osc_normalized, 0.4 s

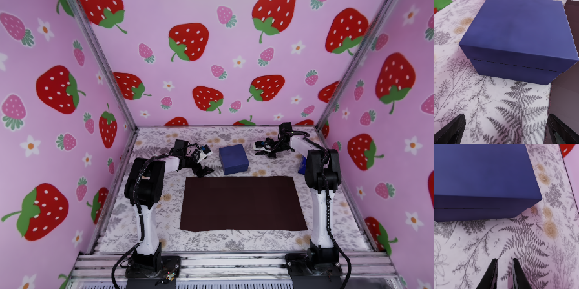R 514 -158 54, 22 73 -65, 93 3 35, 17. L 447 103 45, 30 -76 -58, -93 -37 0, 89. Camera -117 60 882, 64 0 -77, -1 -100 0

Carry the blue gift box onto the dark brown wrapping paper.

[0.042, 0.053, -0.058, -0.023, 0.020, 0.102, 0.65, 0.052, -0.032, -0.058, 0.000, 0.004, -0.095, -0.89]
